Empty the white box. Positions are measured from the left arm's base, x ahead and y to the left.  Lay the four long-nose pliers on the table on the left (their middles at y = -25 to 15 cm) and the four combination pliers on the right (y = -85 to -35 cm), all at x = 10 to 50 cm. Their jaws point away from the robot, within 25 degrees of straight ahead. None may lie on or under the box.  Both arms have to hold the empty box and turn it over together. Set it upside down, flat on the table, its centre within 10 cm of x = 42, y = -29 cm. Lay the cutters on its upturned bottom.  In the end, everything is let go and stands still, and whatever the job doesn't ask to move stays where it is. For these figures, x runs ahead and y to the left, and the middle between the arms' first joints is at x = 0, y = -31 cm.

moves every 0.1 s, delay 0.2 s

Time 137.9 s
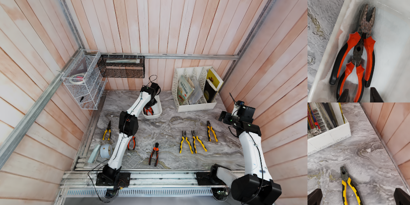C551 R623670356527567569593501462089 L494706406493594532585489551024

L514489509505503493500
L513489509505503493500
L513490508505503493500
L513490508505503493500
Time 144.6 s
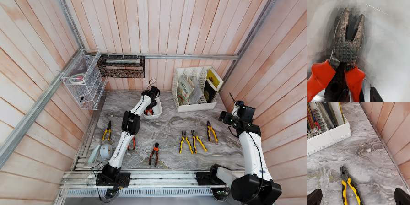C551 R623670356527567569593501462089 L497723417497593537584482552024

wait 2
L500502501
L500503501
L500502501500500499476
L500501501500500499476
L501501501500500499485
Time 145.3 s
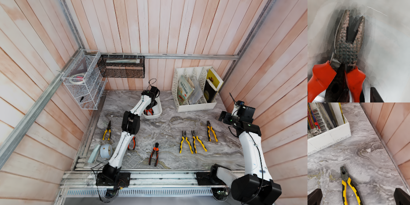C551 R623670356527567569593501462089 L496723417497593537583482552016

L501501500500500500486
L501501500500500500486
hold
hold
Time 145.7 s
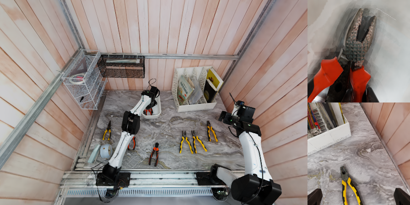C551 R623670356527567569593501462089 L496724417497593537583482552015

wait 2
L501480502504499500490
L501459503508499501490
L501444501511498503490
L500429499515497505490
L499414489515497507490
L500402479515497508490
L501395465514497509490
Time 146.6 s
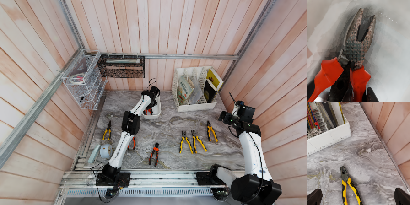C551 R623670356527567569593501462089 L495719416492592539584484552015

L501399453513496510490
L509421441509498505490
L516441435506500499490
L524466434503502496490
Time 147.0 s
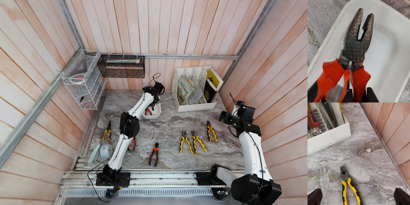C551 R623670356527567569593501462089 L499695404487587548586486550015

L532481440503502493490
L538487444504502491490
L542488444504502489490
L542486442504502488490
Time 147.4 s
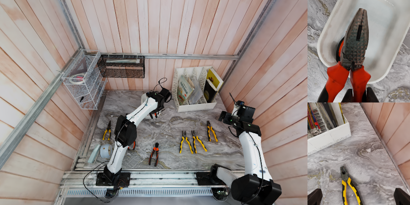C551 R623670356527567569593501462089 L507694382489589544588489545015

L542484442504502486490
L543489439504502486490
L544496436503502485490
L545505434502502486490
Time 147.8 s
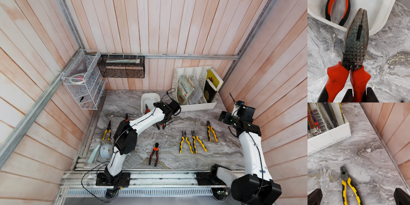C551 R623670356527567569593501462089 L520697362496591542591485540015

L545510434501502485490
L541513442501502484490
L537514449501501484490
L530512463502500485490
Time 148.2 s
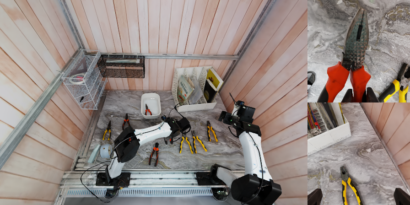C551 R623670356527567569593501462089 L533707339505592540592481533015

L527510472503498486490
L522511480503497488490
L519513483502497491490
L513516488502498494490
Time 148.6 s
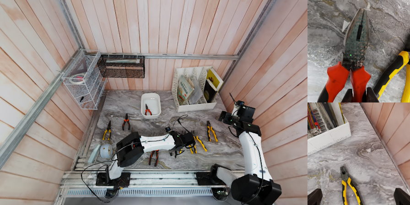C551 R623670356527567569593501462089 L540715327513591539591473532015

L508517491502498496490
L504513495502498497490
L503507497502498497490
L503501499502499497490
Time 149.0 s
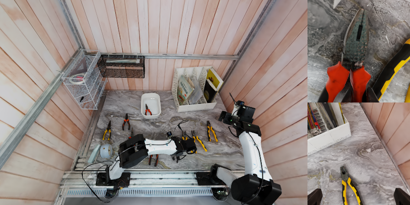C551 R623670356527567569593501462089 L543722324515591539590471533015

L501499499502499497490
L500497498502499498490
L499497498
L498496498
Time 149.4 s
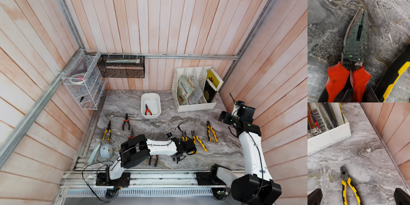C551 R623670356527567569593501462089 L544724324517590539589469533015

L498496498
L498497498
L498497498
L498497498
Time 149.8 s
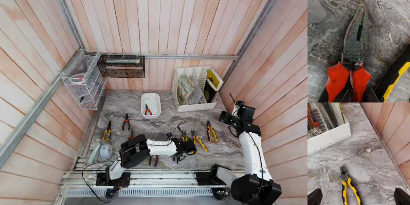C551 R623670356527567569593501462089 L544724324517590540589468533015

L497498498
L497498498
L498498498
L499498498
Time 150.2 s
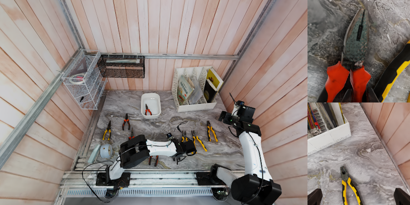C551 R623670356527567569593501462089 L544723324518589541588467533015

L499498498
L500498498
L500498499
L500498499
L501498500
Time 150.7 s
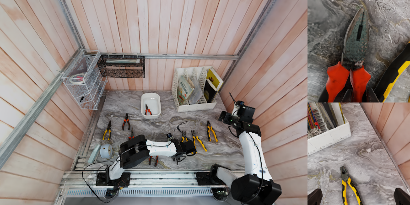C551 R623670356527567569593501462089 L544723324517590541589468533015

L501497501
L502498501
L502497501
L502497502
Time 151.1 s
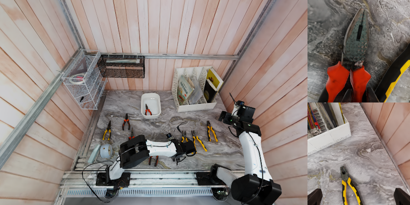C551 R623670356527567569593501462089 L543724323516590540589469533015

L502497502
L502497502
L502498502
L502498502
L502499502
L502499501
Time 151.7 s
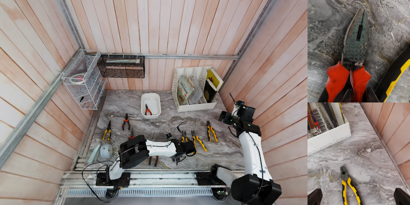C551 R623670356527567569593501462089 L543723323517590540589469533015

L502499501501500499514
L502499501501500499513
L502499501501500499511
L500501501
L497487496500500500500
L496469492501500498500
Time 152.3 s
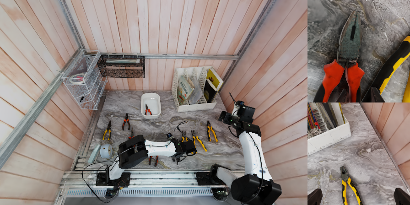C551 R623670356527567569593501462089 L544722323519589541588466533026

L486457503500500500500
L478453514499501503500
L465465536496502508500
L453480553493503514500
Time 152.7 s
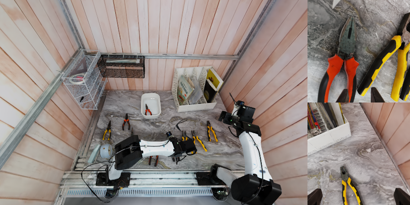C551 R623670356527567569593501462089 L543709324523588542587462532026

L447486560490505516500
L449483558489508515500
L453483554488511514505
L454489553487512514505
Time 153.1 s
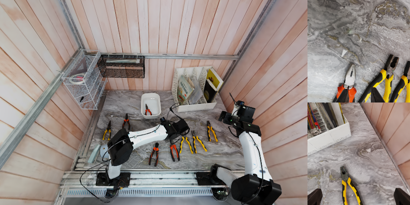C551 R623670356527567569593501462089 L530697347515590541588469537026

L453505552485512515505
L453515553484511515500
L456527548484511515500
L460533544484511513500
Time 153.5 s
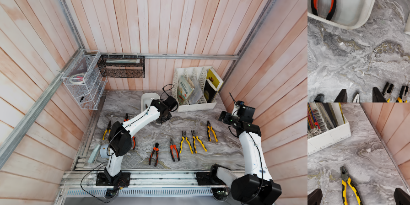C551 R623670356527567569593501462089 L516689371508593537591478535030

L468535532485511511500
L474533525486509509500
L480530517488508506500
L483528514489506505500
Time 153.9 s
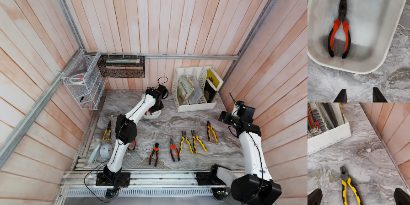C551 R623670356527567569593501462089 L505694389501595530594490531030

L486526508490505504500
L490525506491504503500
L494524499491503502500
L497522497491503502500
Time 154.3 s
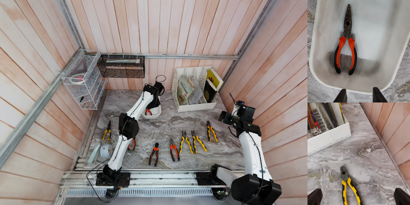C551 R623670356527567569593501462089 L500697395498596528596493528030

L498520496492502501500
L499520496493501501500
L498521494492501501500
L498521494492501501500
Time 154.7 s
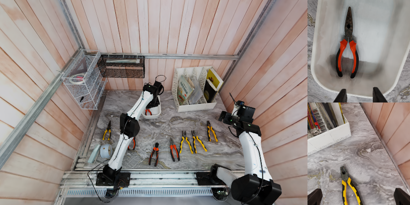C551 R623670356527567569593501462089 L500697396498596527596494527030

L498520495493501501500
L499520495493501500500
L499518496494500500500
L499515496495500500500
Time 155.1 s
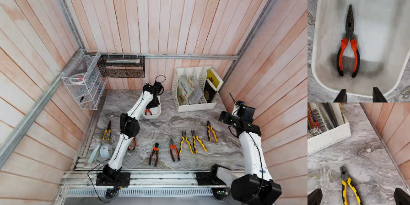C551 R623670356527567569593501462089 L500698395498597525596495526030

L500510497497500501500
L500504498
hold
hold
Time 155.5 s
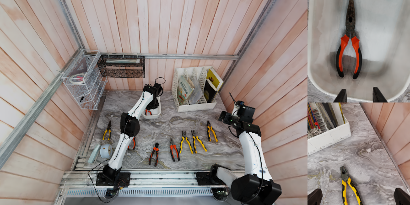C551 R623670356527567569593501462089 L499703394498598521596497526030

L501498501
hold
L501498501
L501498501
L501497501
L501497501
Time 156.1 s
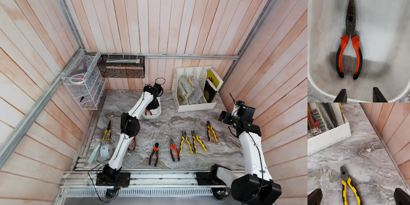C551 R623670356527567569593501462089 L499703394497598520596497526031

L500497501
L500497501
L500497501
L500497501
L500497501
L499497501
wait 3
L499502500
L499505501500498500500
L498510503500497500500
L498513505501496499500
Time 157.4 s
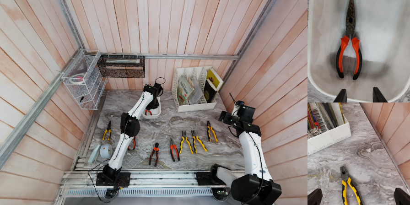C551 R623670356527567569593501462089 L499703395497598520596497526031

L498518507502494499500
L497519509504492498500
L496516514507490497500
L496515518509489497500
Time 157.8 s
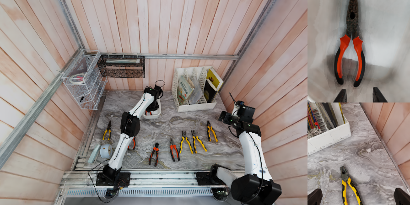C551 R623670356527567569593501462089 L498712394494598517596500530031

L497512520509491497500
L497512519508493497500
L497511516506495497500
L497514512504497498500
